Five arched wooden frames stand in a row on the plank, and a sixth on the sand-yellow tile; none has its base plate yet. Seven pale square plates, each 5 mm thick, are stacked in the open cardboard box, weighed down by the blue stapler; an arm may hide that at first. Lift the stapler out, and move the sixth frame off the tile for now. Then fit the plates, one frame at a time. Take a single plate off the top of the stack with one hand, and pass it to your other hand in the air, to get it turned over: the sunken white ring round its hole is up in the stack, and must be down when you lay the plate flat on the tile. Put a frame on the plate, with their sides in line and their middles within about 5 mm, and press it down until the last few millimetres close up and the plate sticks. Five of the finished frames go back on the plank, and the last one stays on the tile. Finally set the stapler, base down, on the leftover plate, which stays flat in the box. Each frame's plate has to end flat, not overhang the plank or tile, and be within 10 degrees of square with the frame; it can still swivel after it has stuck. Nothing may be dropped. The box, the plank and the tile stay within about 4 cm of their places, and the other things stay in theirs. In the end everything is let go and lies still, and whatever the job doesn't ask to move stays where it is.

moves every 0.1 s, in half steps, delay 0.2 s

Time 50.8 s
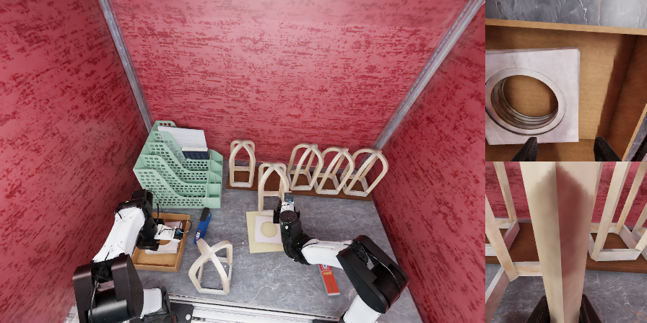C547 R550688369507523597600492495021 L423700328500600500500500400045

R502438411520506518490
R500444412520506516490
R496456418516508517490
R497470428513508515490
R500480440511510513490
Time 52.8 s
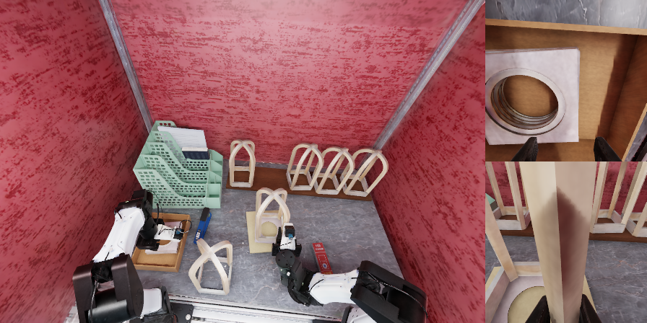C547 R546691341506517598600494495021 L423700328500600500500500400045

R506478495509502511490
R502478498507502511490
R502480500507502509490
R500486500505500506490
R500494500
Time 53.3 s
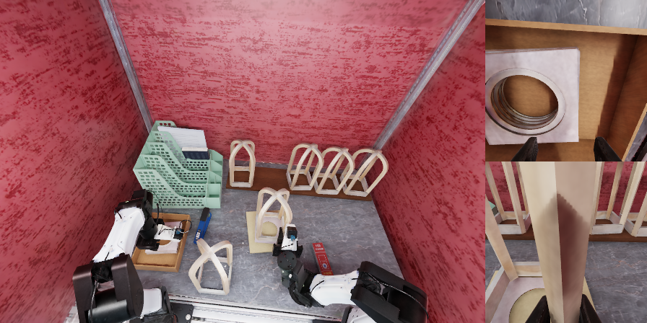C547 R546689340507515599600498494021 L423700328500600500500500400045

hold
hold
hold
R498504500
R498504500
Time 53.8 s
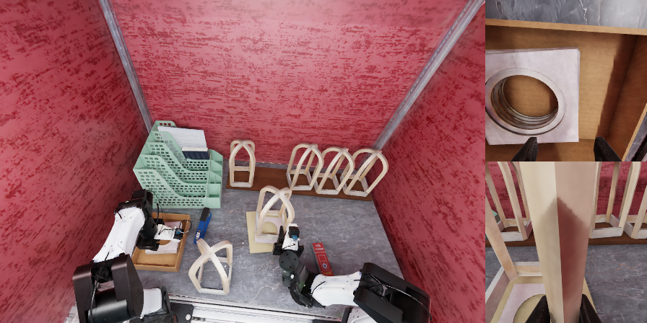C547 R547688340507513599600501493021 L423700328500600500500500400045

R498504500
R500504500
hold
hold
hold
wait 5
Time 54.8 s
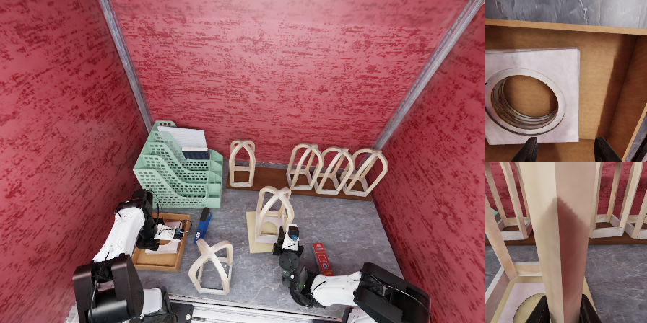C547 R546688340506513599600501494021 L423700328500600500500500400045

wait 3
R502508500498502500490
R502516498
R502520498
R502526498
R500526500
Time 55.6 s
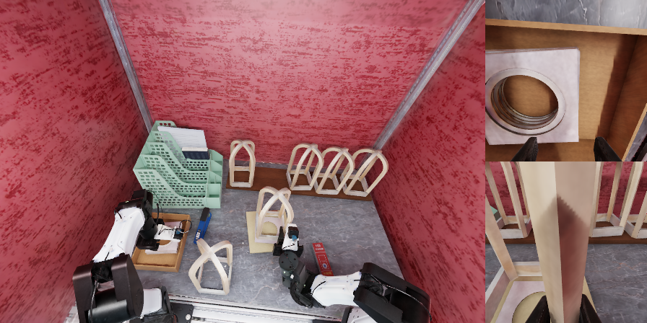C547 R547689340506514599600500494021 L423700328500600500500500400045

R500522500
R498514500503502506490
R500514500
R498512502503502506490
R498514500
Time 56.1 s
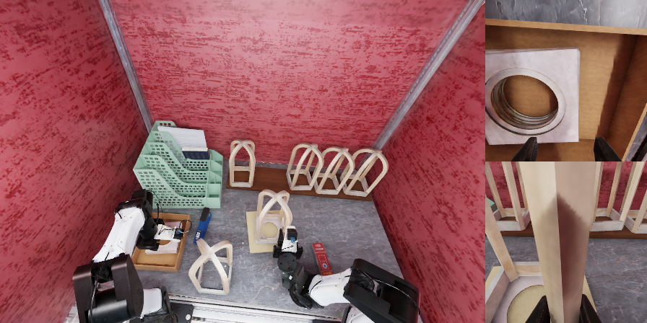C547 R547693340506516599600497494021 L423700328500600500500500400045

R502530496495500494490
R505544491489500485490
R511560487482498476490
R514574483475496466490
R514572483475496466490
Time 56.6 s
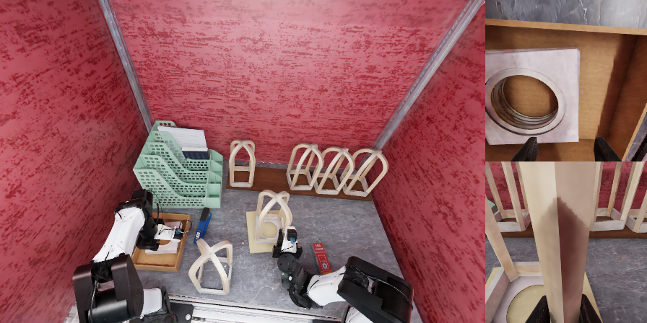C547 R547693340506515599600499494021 L423700328500600500500500400045

R513566485477496470490
R513564485479496470490
R513564485479496470490
R511550489484498477490
R507538491488498483490
R504524496493500491490
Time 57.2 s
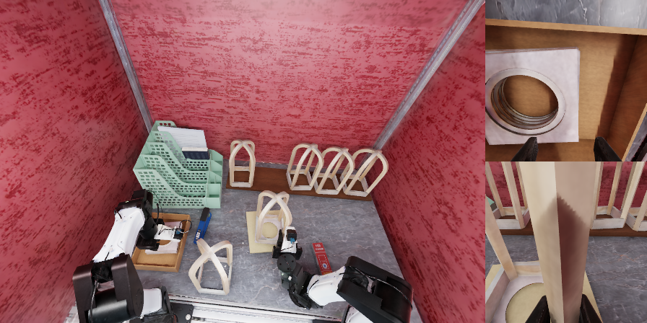C547 R547694340506516599600498494021 L423700328500600500500500400045

R502512498498502498490
R498484502507504509490
R497456506514506523490
R496438504512506519490
R498420504509504515490
R498422502505504508490
R496440502500502500490
R494468503
